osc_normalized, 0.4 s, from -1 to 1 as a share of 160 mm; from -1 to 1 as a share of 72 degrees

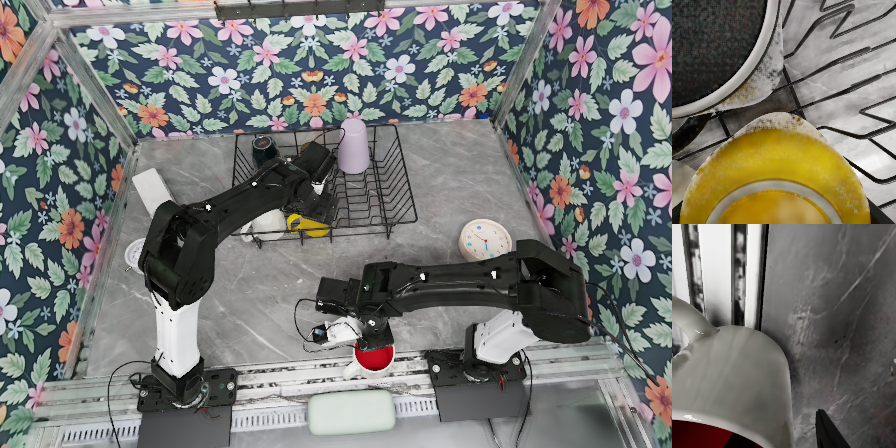R 71 -81 64, 0 0 -100, 99 14 0, 37. L 374 19 102, 35 -14 -93, -40 -92 -1, 83. Camera -162 -8 885, 53 -3 -85, -8 -100 -2

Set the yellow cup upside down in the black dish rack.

[0.005, 0.008, 0.005, 0.003, -0.001, -0.007, 0.23, -0.002, 0.000, 0.003, 0.000, 0.000, 0.000, 0.12]
